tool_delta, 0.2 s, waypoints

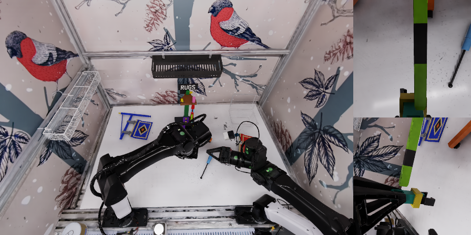R 145 648 343, -87 28 40, 40 88 26, 26. L 38 664 355, 6 94 35, 98 0 -18, 16. Camera 876, -1 76 65, 100 1 0

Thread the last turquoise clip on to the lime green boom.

R500500500500500500499 L500500500500500500484
